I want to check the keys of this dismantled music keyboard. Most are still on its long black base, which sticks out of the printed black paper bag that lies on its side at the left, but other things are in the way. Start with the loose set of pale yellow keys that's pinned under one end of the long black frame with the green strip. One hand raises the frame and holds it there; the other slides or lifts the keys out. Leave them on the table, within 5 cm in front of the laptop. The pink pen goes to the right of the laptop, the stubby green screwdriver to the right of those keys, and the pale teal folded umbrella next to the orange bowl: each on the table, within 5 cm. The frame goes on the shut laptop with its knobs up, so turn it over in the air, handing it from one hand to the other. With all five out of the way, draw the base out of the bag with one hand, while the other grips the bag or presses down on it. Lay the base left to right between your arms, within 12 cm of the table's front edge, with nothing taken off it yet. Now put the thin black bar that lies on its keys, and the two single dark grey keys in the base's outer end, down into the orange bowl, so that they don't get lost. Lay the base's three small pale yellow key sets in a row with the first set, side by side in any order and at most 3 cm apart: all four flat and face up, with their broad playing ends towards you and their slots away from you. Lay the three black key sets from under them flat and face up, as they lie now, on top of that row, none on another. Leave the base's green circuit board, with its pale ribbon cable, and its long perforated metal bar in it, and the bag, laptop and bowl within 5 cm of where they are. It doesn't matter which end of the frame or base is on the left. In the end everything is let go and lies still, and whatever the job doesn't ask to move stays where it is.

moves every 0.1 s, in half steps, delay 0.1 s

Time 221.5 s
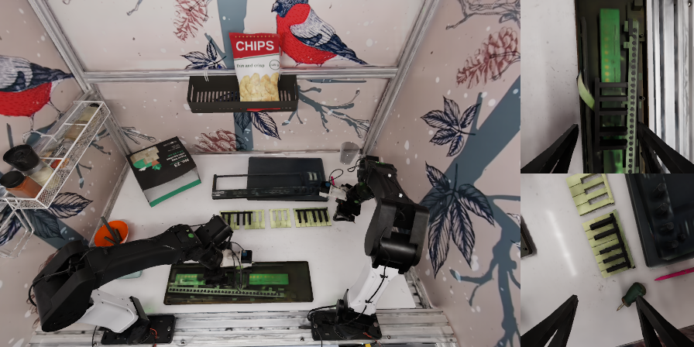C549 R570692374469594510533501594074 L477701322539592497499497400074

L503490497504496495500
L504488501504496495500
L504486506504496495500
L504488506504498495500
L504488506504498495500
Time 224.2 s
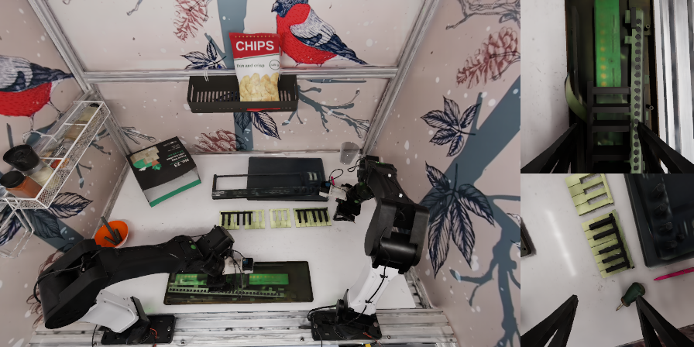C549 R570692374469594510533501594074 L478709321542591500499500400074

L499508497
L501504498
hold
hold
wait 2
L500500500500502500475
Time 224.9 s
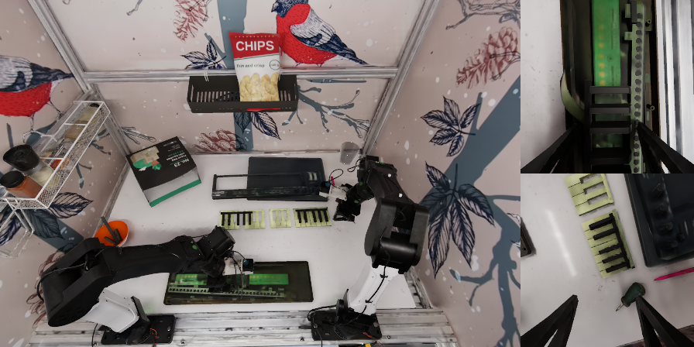C549 R570692374469594510533501594074 L478710320541591499499499400074

L500498500500502500475
L500498500500502500487
L500498500500500500493
L500498500500500500493
L500498500500500500493
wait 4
L500472500
L500444500
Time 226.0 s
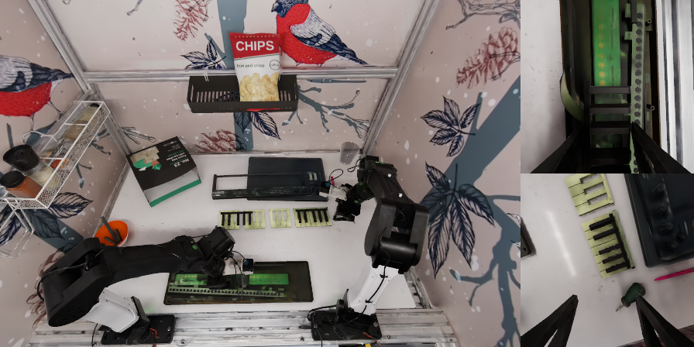C549 R570692374468594510533501594074 L478710320540591498499498400057

L514424522
L528414543
L537440559
L533474566497498503490
L531500565494498506490
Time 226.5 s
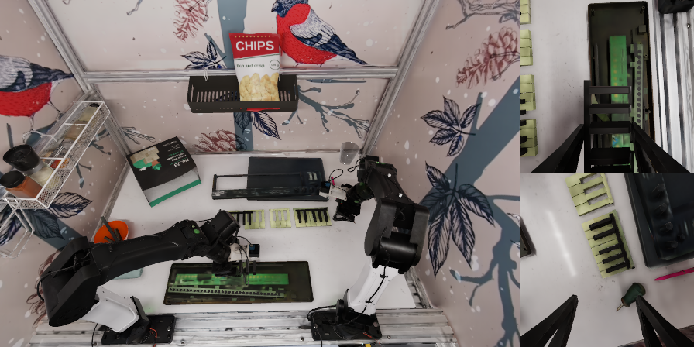C549 R570692374468594510533501594074 L486697329543590501499501400057

L519504544494500504490
L528496549
L534494556498500499490
L545494572
L532498555
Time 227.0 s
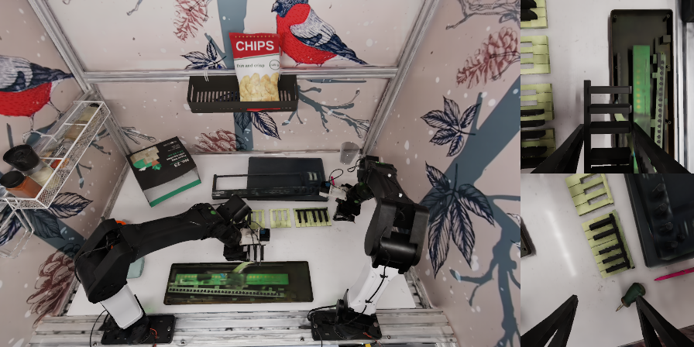C549 R570692374468594510533501594074 L493697341541591500501500400057

L529498552498498499490
L530500554
L542500571
L530502556
L527504553496498499490
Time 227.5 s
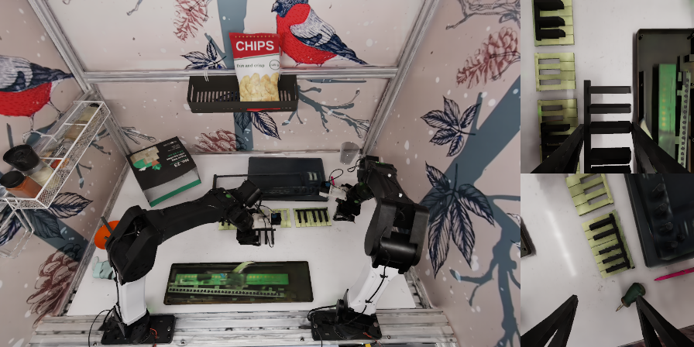C549 R570692374468594510533501594074 L501697355541591501502500400057

L530504554
L542502571
L528506554
L523514550495498503490
L523520550495498503490
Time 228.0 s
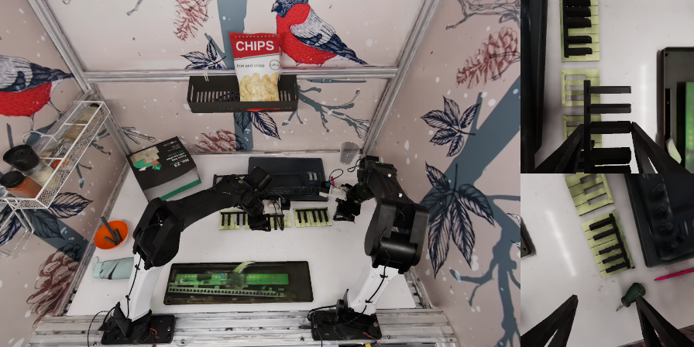C549 R570692374468594510533501594074 L508698366542591502503500400057

L537522567
L521522549
L511534535493498502490
L505542523492498504490
L510544527
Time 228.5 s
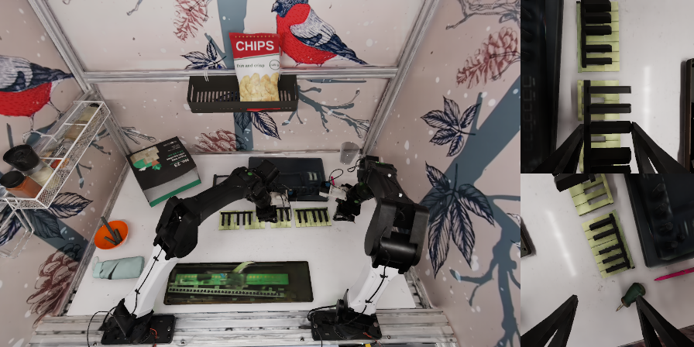C549 R570692374468594510533501594074 L515702376542591502504500400057

L510544527
L504534520
L500528513
L496524507
L496524505
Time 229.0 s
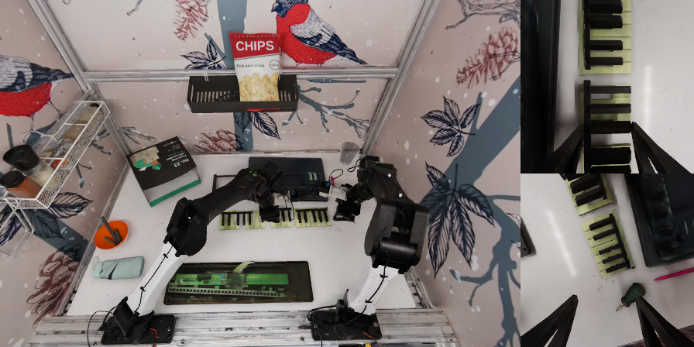C549 R570692374468594510533501594074 L517707379541591501505499400057

L496530505
L496532505
L497532508
L497528508
L497522508
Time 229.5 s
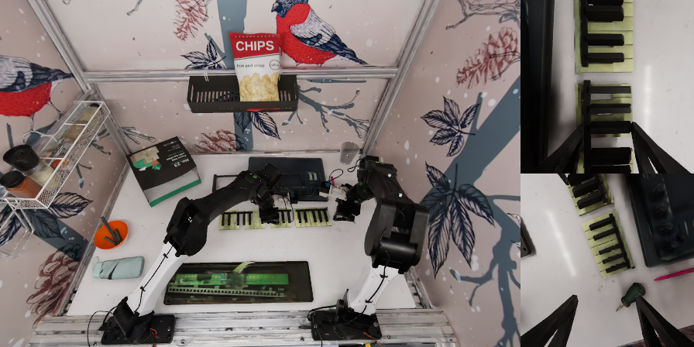C549 R570692374468594510533501594074 L517710379540591501505499400057

L497520508
L496518505
L496518505
L496518505
L496516505
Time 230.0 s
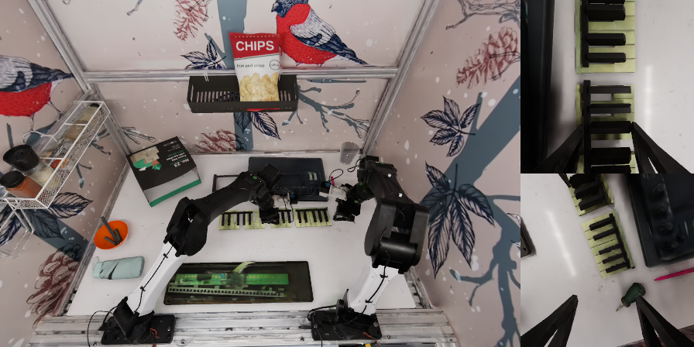C549 R570692374468594510533501594074 L517711379541591501505499400057

L497512501
L498508499
hold
hold
hold
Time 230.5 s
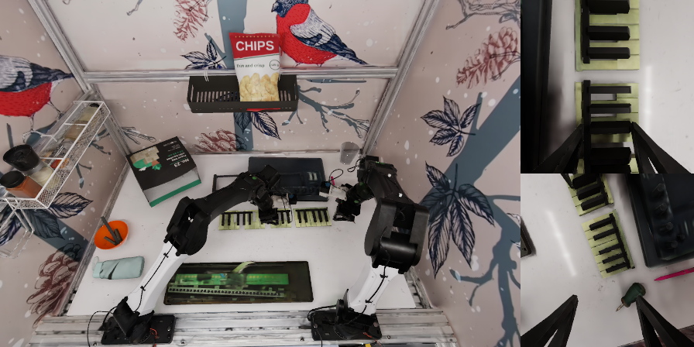C549 R570692374468594510533501594074 L516713380541591501505498400057

L501500498500500500518
L501500498500500500518
L501500498500500500513
hold
hold
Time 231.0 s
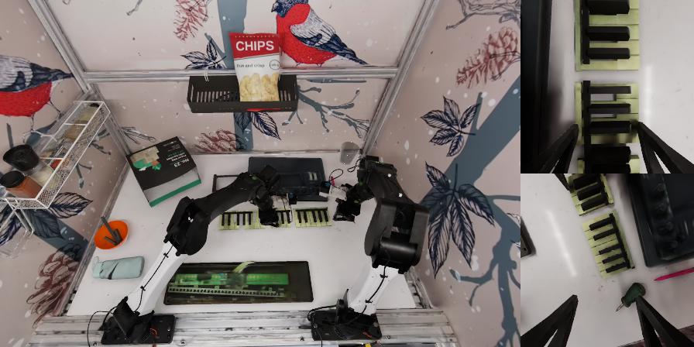C549 R570692374468594510533501594074 L516712379541591500505498400074

hold
L501476498
L500454500
L494432498
L492418497
L462414481
L436404470
L415388463
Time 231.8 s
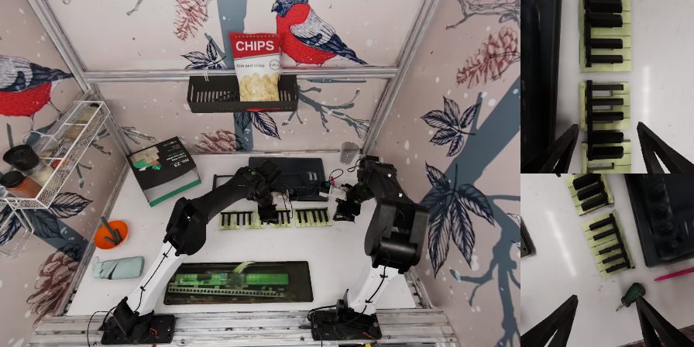C549 R570692374468594510533501594074 L512706377539592498505495400074

L413368471506500494500
L444392485509500492500
L473430491506502494500
L494468494
L496486492
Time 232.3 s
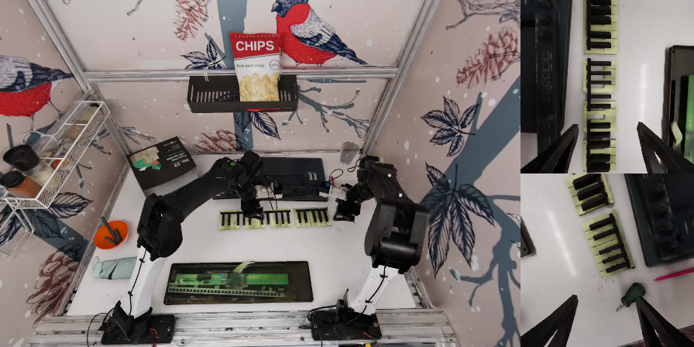C549 R570692374468594510533501594074 L502691375541591501506498400074

L496484492
L498484493
L500484494
L501484496
L500482500
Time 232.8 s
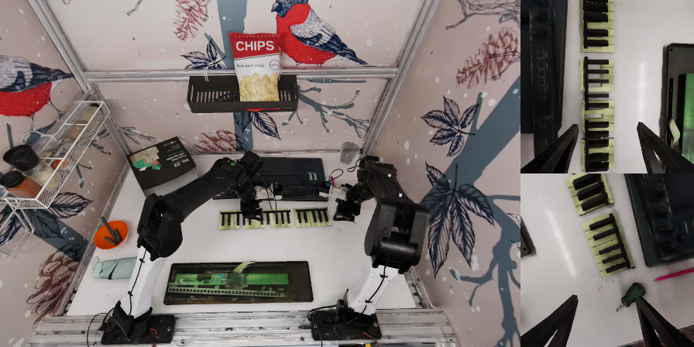C549 R570692374468594510533501594074 L501691373540592499505497400074

L499482502
L501482503
L503484503
L503490503
L503494503
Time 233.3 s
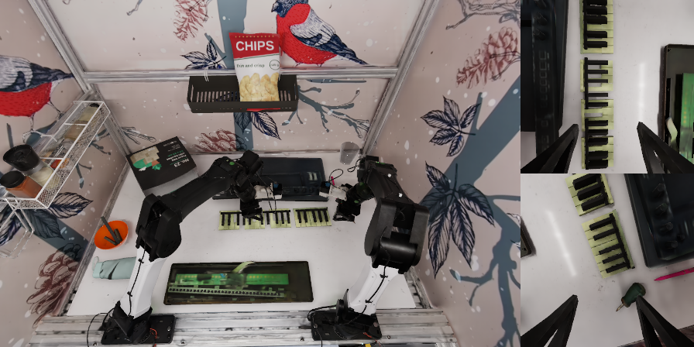C549 R570692374468594510533501594074 L501689373541591500505497400074

L503496503
L501498503
L501500503
hold
hold
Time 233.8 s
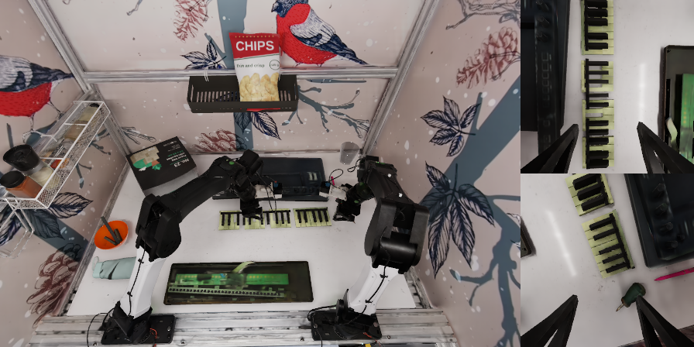C549 R570692374468594510533501594074 L501689373541591500505498400074

hold
hold
hold
hold
hold
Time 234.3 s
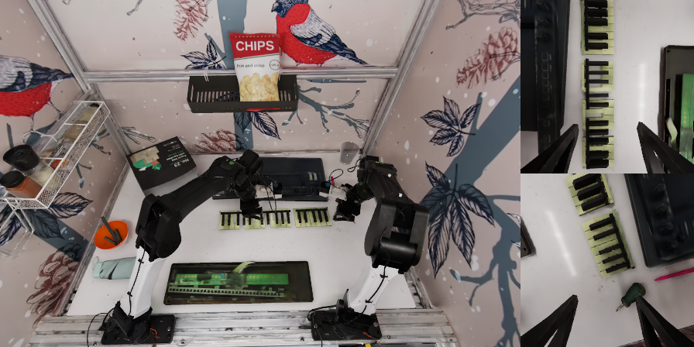C549 R570692374468594510533501594074 L501689373541591500505498400074

hold
hold
hold
hold
hold
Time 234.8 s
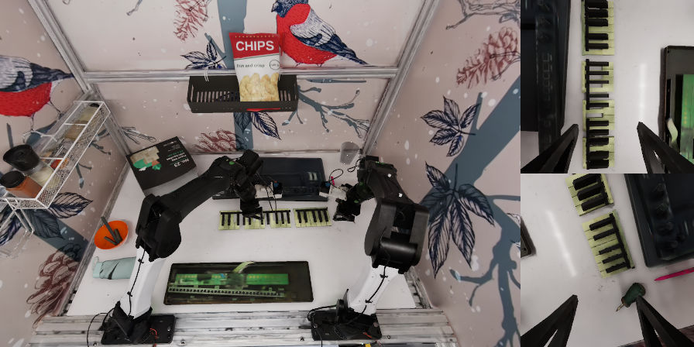C549 R570692374468594510533501594074 L501689374541591500505498400074

done
